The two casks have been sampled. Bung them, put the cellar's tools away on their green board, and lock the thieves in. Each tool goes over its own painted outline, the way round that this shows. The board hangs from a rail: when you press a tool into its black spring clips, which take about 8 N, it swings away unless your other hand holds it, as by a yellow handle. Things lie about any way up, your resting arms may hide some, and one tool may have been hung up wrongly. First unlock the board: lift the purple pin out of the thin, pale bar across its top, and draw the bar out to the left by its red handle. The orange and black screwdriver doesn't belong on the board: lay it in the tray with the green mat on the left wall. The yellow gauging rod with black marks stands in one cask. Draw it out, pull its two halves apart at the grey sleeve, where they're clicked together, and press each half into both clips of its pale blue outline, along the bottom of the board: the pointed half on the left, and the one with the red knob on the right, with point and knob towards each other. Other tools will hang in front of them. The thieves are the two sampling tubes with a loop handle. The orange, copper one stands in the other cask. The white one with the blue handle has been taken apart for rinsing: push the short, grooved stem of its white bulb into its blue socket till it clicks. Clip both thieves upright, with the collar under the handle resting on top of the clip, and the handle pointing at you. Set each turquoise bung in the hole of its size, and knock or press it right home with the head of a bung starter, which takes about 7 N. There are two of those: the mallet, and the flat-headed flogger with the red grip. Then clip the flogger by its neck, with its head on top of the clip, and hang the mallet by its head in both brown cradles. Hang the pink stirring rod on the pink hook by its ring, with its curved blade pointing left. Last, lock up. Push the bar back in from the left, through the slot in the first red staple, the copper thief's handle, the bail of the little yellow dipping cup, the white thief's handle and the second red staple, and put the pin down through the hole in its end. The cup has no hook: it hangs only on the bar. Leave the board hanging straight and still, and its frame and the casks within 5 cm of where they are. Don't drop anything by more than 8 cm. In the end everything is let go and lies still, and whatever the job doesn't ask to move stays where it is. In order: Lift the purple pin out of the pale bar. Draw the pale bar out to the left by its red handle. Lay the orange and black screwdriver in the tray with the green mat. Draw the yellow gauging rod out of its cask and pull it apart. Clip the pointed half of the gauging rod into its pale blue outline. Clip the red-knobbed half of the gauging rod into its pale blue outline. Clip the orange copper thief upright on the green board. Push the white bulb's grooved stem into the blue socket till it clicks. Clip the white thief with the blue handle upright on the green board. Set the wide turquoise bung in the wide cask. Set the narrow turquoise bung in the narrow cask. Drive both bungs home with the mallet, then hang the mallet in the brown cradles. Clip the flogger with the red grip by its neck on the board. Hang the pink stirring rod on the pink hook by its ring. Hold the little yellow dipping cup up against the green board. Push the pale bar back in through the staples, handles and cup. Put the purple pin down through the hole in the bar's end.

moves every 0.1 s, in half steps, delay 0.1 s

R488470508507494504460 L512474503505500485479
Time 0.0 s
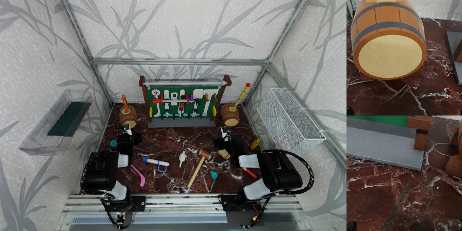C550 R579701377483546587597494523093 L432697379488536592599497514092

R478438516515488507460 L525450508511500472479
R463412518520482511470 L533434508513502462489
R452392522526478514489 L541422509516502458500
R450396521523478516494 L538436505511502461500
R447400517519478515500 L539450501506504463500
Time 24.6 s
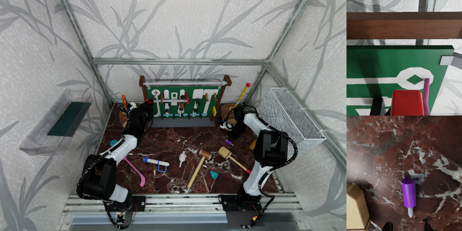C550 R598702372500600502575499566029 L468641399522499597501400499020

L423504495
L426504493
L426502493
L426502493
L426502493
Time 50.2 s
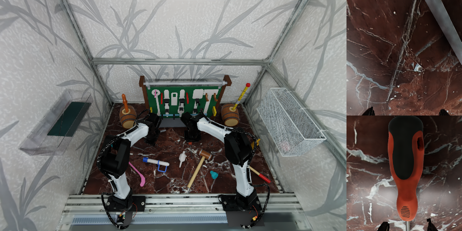C550 R530707369499600507600501501035 L472706370507597525537474589056

R501444494 L552460516536524514500
R518462492498502502500 L565458511536526514500
R534482487493506503500 L567456511538526515500
R540490487491508502500 L558456515538522515500
R558492478488510506500 L563454512538524513500
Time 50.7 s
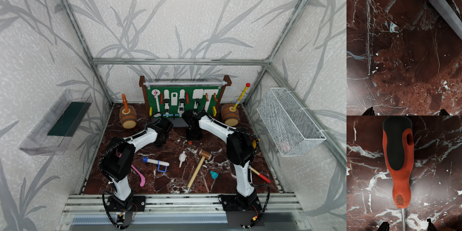C550 R534704369499600504600501498035 L487706366505593536557468576056

R570490471488512509500 L561454512538524513500
R573486469487514511500 L559454513536522512500
R574484474491514514500 L565454511536524512500
R571486475490512516500 L563456512536524512500
R572490471490512516500 L566458515536524512500
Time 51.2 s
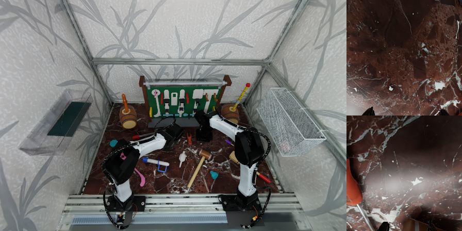C550 R551704365494600495599505483035 L499703363505588547571464560056

R574492472490512518500 L571460514536526514500
R572492471491514521500 L577464515536526514500
R562492473494510519500 L571462520534524512500
R553492475494508517500 L577458522538528513500
R544494477494506517500 L581456523542532514500
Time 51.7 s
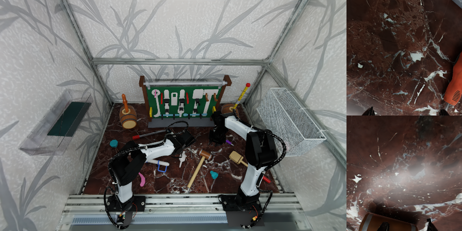C550 R566705362486598489595510469035 L511703360506583555583466543056

R525494479497502514500 L584460525544536514500
R508492481498498510500 L582462527544536514500
R493488484500494508500 L560460534539526509500
R491488486503492507500 L550462542539526509500
R491488486501492504500 L545462545539526509500
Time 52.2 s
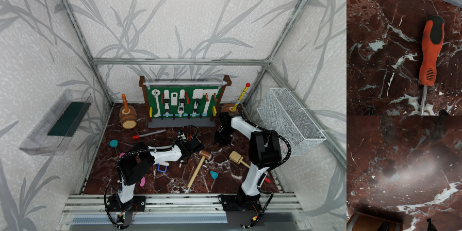C550 R572706361480597488592514464035 L523704359512575565594471516056

R491488486501492504500 L540468540536524506500
R492490488501496504500 L531478536530516505500
R496496489 L521482534522510501500
R498500491 L519482535519506498500
R499500496 L515482534517502498500
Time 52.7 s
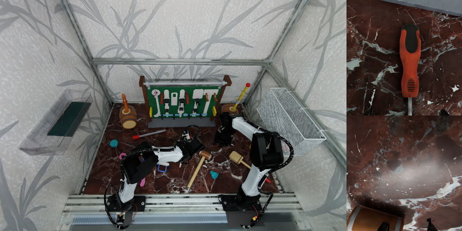C550 R571704360478597489593517467035 L527705362516569570597474503056

L515482532517502498500
L512482536515500495500
L512478536515500495500
L511472533516498493500
L512468529514498493500
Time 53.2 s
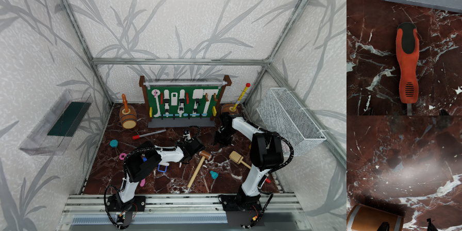C550 R571704359478597488593517467035 L528708364517569571597477500056

L510466527514498493500
L510466527514498493500
L510466527514498493500
L509468525512496492500
L506474520510496494500
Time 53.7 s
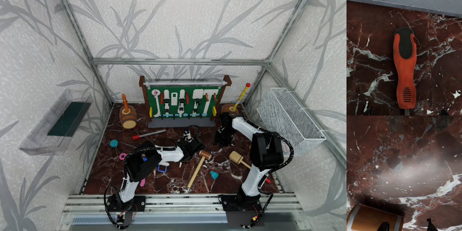C550 R571704359478597488593517467035 L529707365518567572597476499056

L505480513507498495500
L503488507
L500494502
hold
hold
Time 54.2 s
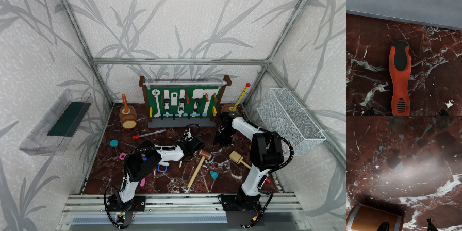C550 R571704359478597488593517467035 L529704368518564575597474499056

hold
L498510516500498500500
L497522532498496500500
L498534545
L500546543
L504544528
L512538519496504499494
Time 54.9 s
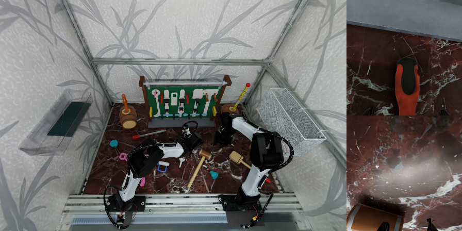C550 R571704359478597488593517467035 L527708376514563576597475503056

L517530514497506497494
L517528514497506495500
L514528511497506497500
L511524507494504499500
L513524505494506499500
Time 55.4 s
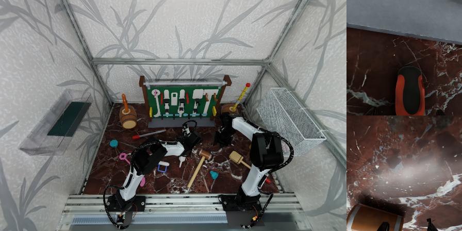C550 R571704359478597488593517467035 L528711380515563577596474503051

L513524505494506499500
L511530505494506499500
L509532504494504499500
L510528502494504499493
L511522498496506499493
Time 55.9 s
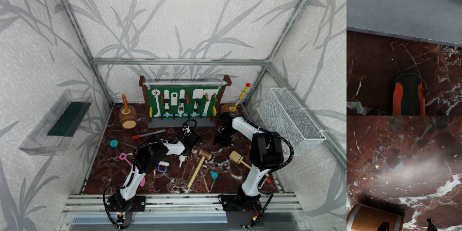C550 R571704359478597488593517467035 L529712382515563576596474503049

L509516496496506499500
L510516494496506499500
L508518494494504499500
L508518494494504499500
L506516493494504499460
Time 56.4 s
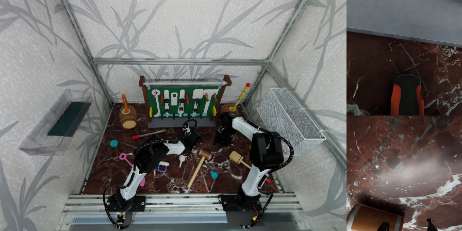C550 R571704359478597488593517467035 L530713382516563576596473502044

L503512495496502499460
L501508496498502500473
L500506498498500500472
L501506496498500500472
L498506498
L498506498
L498506498
L498506498
L498506498
L498506498
L498506498
L498506498
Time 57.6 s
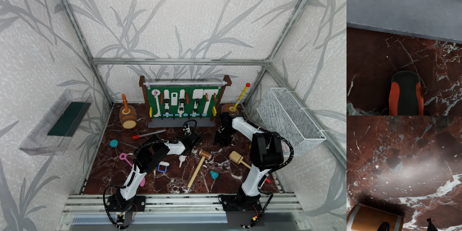C550 R571704359478597488593517467035 L530714382517563575596472501028

L498506498
L498506498
L498506498
L498504498
L498504498
L498506498
L498504498
L498504498
L498504498
L498504498
L498504498
L498504498
L498504498
L498504498
L498504498
L498504498
L498504498
R508490510513500495500 L502474500500500500490
R516478520527500492500 L507444504503500497490
R519474523531500491500 L507436506503500495490
R522464528535502490500 L508406508510498492490
R527462533537502490500 L508376510518494492490
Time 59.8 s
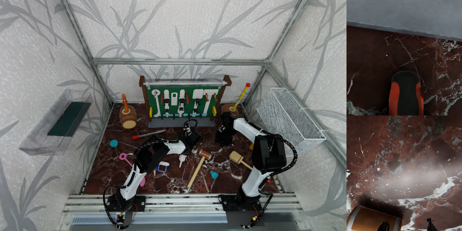C550 R573702361481598496593517468035 L531714381517566574596474502028

R529464533540502488500 L509348514523492489490
R525474526529502490500 L510350519526492485490
R517484522520502492500 L513358523529492482490
R522480528525502491500 L488364509531488491490
R529468535535502490500 L462366495533484497490
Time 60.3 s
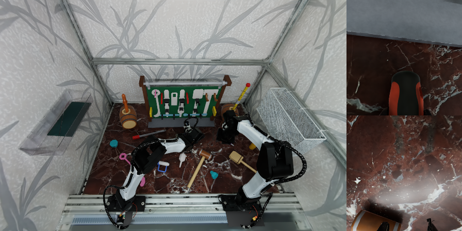C550 R575697364485598510594518471035 L530708381515566573597475502028

R533460536539502490500 L449364488534482502490
R537450543543502489500 L439358488534482502490
R540448548544502487500 L434358493534482502490
R542450549544502487500 L424362493532482503490
R534462539535500490500 L443380499531486501490
